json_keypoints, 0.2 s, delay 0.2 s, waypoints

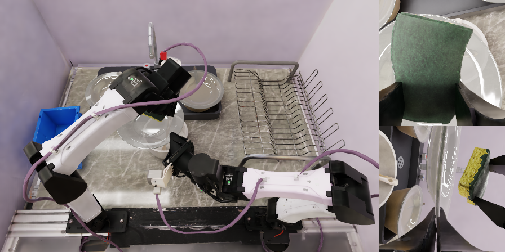R 203 45 252, 67 72 -18, 14 12 98, 5. L 296 86 301, 70 6 -72, -15 -96 -22, 53. Camera -121 9 860, 51 -3 -86, -2 -100 2
{"right": {"points": [121.6, -40.6, 273.7, 200.9, 43.9, 240.1, 204.2, 46.8, 264.2]}, "left": {"points": [212.0, 78.6, 386.5, 290.2, 50.5, 292.7, 300.8, 120.6, 308.6]}}

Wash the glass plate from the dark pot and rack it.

{"right": {"points": [122.2, -42.4, 268.0, 202.9, 40.2, 233.8, 205.7, 43.1, 253.4]}, "left": {"points": [199.8, 158.2, 394.5, 276.7, 140.3, 300.7, 285.1, 188.5, 311.8]}}
